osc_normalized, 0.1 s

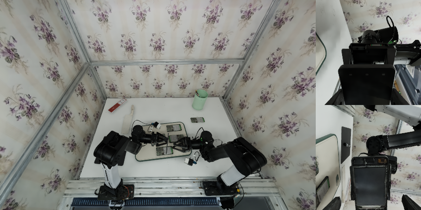R 206 -47 154, -1 100 -4, -16 4 99, 76. L 239 5 157, -16 -99 -1, -16 1 99, 57. Camera -123 60 899, 67 -2 -75, -4 -100 -1

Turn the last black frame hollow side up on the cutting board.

[0.006, 0.025, -0.005, 0.002, 0.003, -0.003, -0.67, 0.003, 0.000, 0.000, 0.000, 0.000, 0.000, -0.14]
